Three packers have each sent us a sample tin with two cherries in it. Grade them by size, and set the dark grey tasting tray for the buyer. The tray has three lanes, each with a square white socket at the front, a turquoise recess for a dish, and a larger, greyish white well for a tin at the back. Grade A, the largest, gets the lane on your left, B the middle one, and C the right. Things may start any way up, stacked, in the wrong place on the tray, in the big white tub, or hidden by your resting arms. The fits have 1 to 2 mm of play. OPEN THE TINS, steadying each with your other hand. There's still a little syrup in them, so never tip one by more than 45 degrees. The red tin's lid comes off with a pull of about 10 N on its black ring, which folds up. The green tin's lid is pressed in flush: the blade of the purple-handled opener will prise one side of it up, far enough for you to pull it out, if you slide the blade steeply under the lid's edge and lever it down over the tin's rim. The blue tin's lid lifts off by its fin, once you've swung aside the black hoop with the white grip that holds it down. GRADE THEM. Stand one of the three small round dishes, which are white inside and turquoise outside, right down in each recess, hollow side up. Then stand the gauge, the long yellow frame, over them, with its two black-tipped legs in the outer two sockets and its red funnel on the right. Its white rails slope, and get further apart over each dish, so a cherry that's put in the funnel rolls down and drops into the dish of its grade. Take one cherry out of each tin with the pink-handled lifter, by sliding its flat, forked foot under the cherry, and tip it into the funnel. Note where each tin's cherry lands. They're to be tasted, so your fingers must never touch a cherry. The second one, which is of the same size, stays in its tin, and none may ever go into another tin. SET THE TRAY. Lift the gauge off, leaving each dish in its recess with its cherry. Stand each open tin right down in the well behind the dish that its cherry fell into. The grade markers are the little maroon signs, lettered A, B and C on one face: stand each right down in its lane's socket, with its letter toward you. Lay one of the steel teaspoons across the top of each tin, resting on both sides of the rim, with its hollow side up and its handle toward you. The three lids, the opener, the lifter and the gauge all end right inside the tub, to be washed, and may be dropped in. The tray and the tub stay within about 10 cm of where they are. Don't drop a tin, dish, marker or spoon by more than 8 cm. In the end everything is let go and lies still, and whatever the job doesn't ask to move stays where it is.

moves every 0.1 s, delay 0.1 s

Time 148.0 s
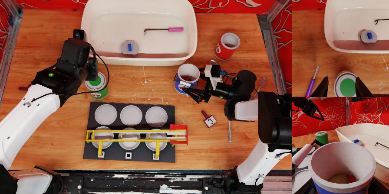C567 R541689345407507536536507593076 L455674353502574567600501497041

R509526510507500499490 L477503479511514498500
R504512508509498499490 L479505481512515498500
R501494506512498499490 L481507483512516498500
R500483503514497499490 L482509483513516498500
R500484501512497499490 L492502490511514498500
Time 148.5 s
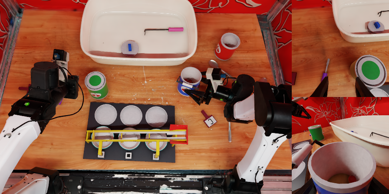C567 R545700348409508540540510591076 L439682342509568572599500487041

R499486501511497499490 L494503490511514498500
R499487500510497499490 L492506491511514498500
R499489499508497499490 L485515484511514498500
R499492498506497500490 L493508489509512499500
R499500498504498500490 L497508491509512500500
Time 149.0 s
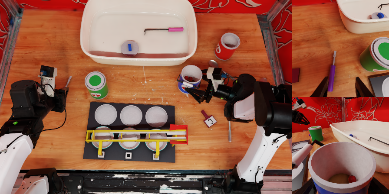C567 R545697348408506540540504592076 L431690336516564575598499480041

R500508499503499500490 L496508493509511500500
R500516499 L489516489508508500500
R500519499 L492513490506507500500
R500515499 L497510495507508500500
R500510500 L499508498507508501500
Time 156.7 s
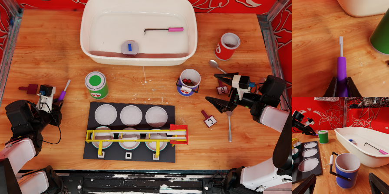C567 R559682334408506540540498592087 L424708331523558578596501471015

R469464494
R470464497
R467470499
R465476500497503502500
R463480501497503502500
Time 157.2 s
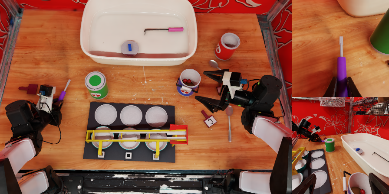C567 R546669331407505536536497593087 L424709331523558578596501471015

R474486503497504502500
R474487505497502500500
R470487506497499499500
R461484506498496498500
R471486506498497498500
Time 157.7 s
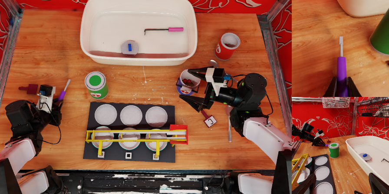C567 R532664330406506532532500595087 L424708331523558578596501471015

R471490507498497498500
R467494507497496497500
R458493506497493496500
R468497507497495496500
R469501508497496496500
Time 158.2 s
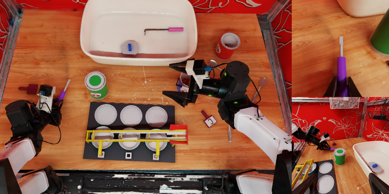C567 R517658330403508523523500597087 L424708331523558578596501471016

R466504508497495496500
R456503508498493495500
R467503507498495496500
R467504508499495496500
R465508509499495496500
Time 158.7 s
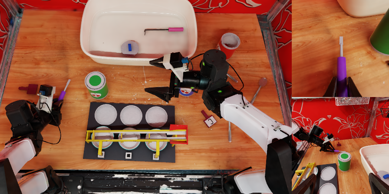C567 R504658332402513514515501599087 L424708331523558578596501471016

R456509510499493496500
R466509507499494496500
R468511508500494496500
R465512509500494496500
R457516510500492496500
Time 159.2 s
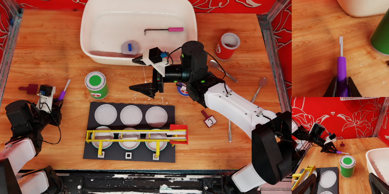C567 R490660335402517506506502600087 L424708331523558578596501471016

R466516506500494496500
R469519506500494496500
R468520508500493496500
R460522511501491496500
R469521506500492496500
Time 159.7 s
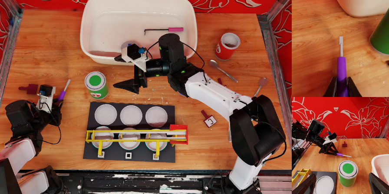C567 R479664338402520498498501600087 L424708331523558578596501471016

R471526503499491495500
R472526503500491496500
R469526504500490496500
R474527500499491496500
R480526497499491496500
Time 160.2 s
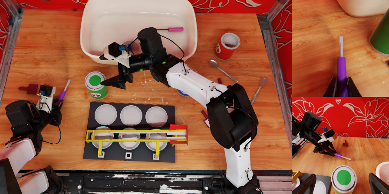C567 R465672343404526489489500599087 L424708331523558578596501471016

R485522497499491497500
R487520497500491498500
R489519496499492498500
R490519494498493498500
R490517494498493498500
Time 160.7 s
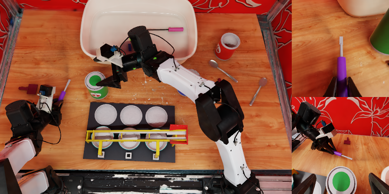C567 R461677345406529484483499599087 L424708331523558578596501471016

R490516494499493498500
R490516495499493498500
R492516494498494499500
R494515494498495499500
R495513493497495499500
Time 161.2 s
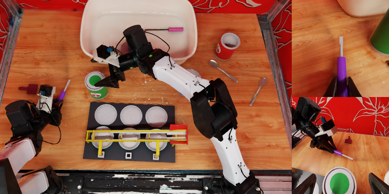C567 R459680345407531480479499598087 L424708331523558578596501471016

R495510493498496500500
R495509494498496500500
R495509494498496500500
R496508495498497500500
R498505496
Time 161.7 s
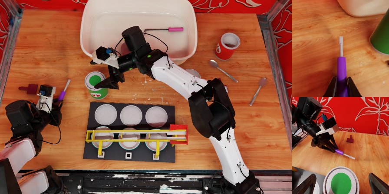C567 R458682344408531477476500597087 L424708331523558578596501471016

R499501498
hold
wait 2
R501507501
R501514502
R501514502
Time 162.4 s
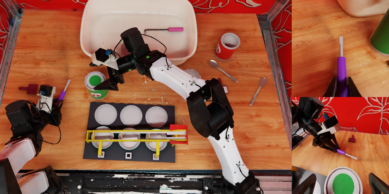C567 R457683343408531476475501597087 L424708331523558578596501471016

R501514501
R502511500
R502507500
R502516501
R502526501
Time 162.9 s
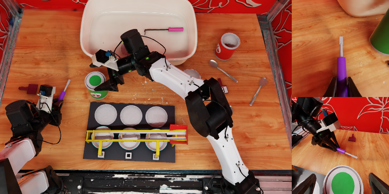C567 R457685343408531476475501597087 L424708331523558578596501471016

R501535501
R501537502
R501527502
R501520502
R500514502
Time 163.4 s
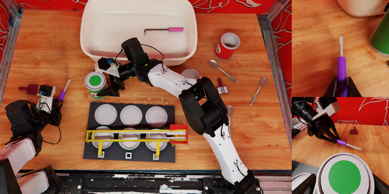C567 R458697343408531475475503597087 L424708331523558578596501471016

R500515502
R501517502
R501514501
R502512501
R502511501
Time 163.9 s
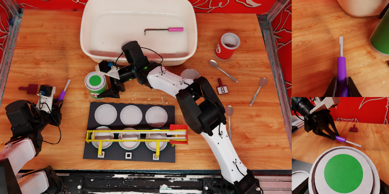C567 R457701343408531476475502597087 L424708331523558578596501471016

R502512501
R502515500
R502515500
R502512500
R502508500
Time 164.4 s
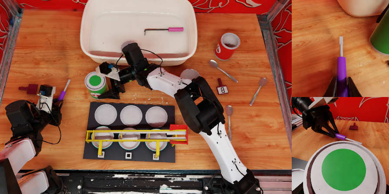C567 R457704343408531476475501597087 L424708331523558578596501471016

R502505500
R502504500
R502504500
R502504500
R502504501
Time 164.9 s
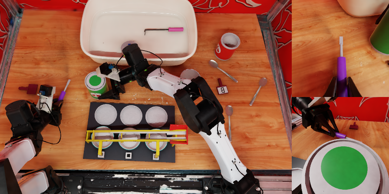C567 R458705343408531476475501597087 L424708331523558578596501471016

R501502501
hold
R501502501
R501502501
R501502501
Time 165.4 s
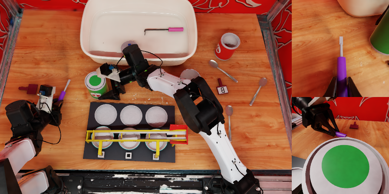C567 R458706343408530476475501597087 L424708331523558578596501471016

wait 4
R500500500500500500460 L503485502
R500500500500500500460 L506471504499501501490
R500500500500500500460 L505470505
R500500500500500500460 L504470507494503503490
R500500500500500500460 L503480503487504504490
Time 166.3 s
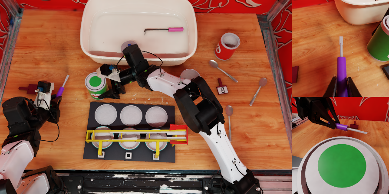C567 R458706343408530476475501597076 L425700332522557579595504470016

L505476501482507506490
L505471500481509508490
L508470497478510510490
L510475493475511511490
L512477488472511511490
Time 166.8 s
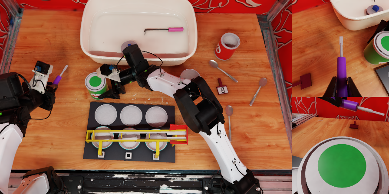C567 R458706343408530476475501597076 L426685337522569568592507462016

L512476485472511512490
L514475482471511513490
L515475480471512514490
L516479477470512514490
L516483474470511514490
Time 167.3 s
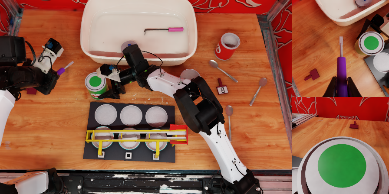C567 R458706343408530476475501597076 L432670338518588545585510447016

L510493474476508511490
L511500472477507511490
L512503472477507511490
L512502479482507509490
L510505483484506508490
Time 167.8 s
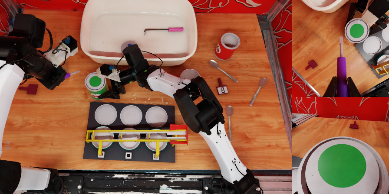C567 R458706343408530476475501597076 L438665333509597521576507436016

L506507482485504507490
L506507486487504507490
L505505490490503505490
L503505491491502504490
L502505493492502504490
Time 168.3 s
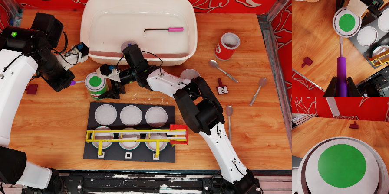C567 R458706343408530476475501597076 L441668329503600507572503430016

L503507494491503505490
L504508494491503505490
L503507494491503505490
L501504494493502503490
L501501495495501502490
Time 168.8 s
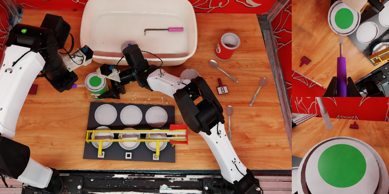C567 R458706343408530476475501597076 L442671328499600501570501428016

L501499495496501502490
L501499496496501502490
L501499496496501502490
L501499496497501501490
L501500496497501501490
L500501496
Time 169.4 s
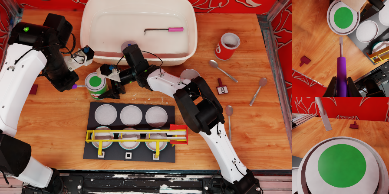C567 R458706343408530476475501597076 L442671328498600499569501428016

hold
hold
hold
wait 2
L505501505
L511503509
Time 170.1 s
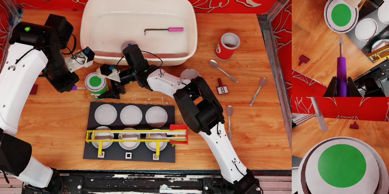C567 R458706343408530476475501597076 L442671327497600497569500427016

L510505508
L506507505
L501506502
L500506501
L499507500
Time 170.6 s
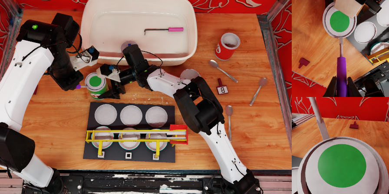C567 R458706343408530476475501597076 L445672329497600497568500427016

L498507498
L497506497
L496504496
L496504496
L495504495
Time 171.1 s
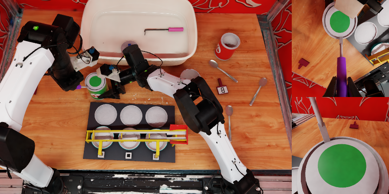C567 R458706343408530476475501597076 L445673329497600497568500427016

L496504495
L496504495
L497505496
L498506497
L499507498
L500509499
L501510501
L502512502
L501512502
L501512502
L501511502
L501511502
L501512502
L501511502
L501511502
L501511502
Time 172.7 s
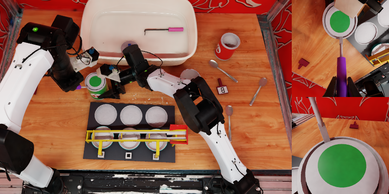C567 R458706343408530476475501597076 L445673329497600498568501427016

L501511502
L501511502
L501511502
L501511502
L501511502
L501511502
L501511502
L500506501
L498501500
L497496498
L496492497
L494491495
L493491494
L491492492
L491491492
L492492492
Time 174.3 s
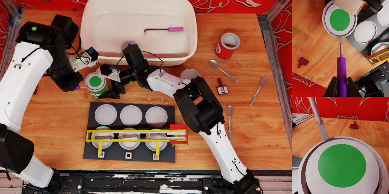C567 R458706343408530476475501597076 L444672328497600497569500427016

L494492493
L495492493
L495492493
L495492493
L496493494
L497497496
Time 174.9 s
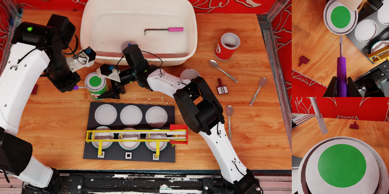C567 R458706343408530476475501597076 L443671328497600497569500428016

L499500498
hold
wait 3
L504503506
L508505511
L508507511
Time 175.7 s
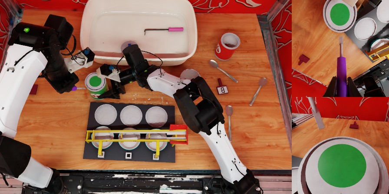C567 R458706343408530476475501597076 L442670326497600498569500427016

L507509511
L507507509
L506506508
L505507506
L504507504
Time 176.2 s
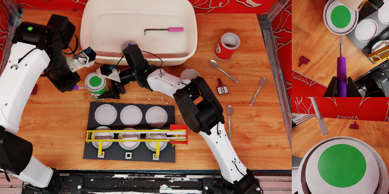C567 R458706343408530476475501597076 L443672328497600497568500427016

L503507502
L502505502
L501504501
L500502501
L501501502
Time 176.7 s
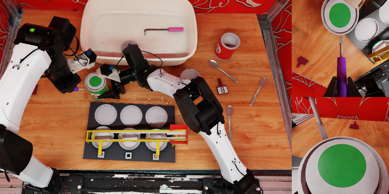C567 R458706343408530476475501597076 L443674327496600495568499427016

L502500502
L503499504503499499490
L503500504503499499490
L504500505503499499490
L505500505503499499490
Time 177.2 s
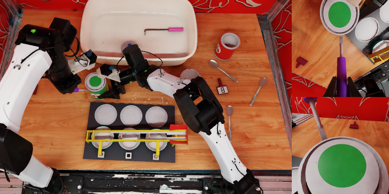C567 R458706343408530476475501597076 L443675327496600495568499427016

L506501506
L506502506
L506503507
L507503507
L507503506
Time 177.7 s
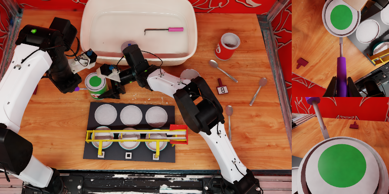C567 R458706343408530476475501597076 L443675328497600497569500427016

L507503505
L507503505
L507503505
L506503505
L507503505
L506503506
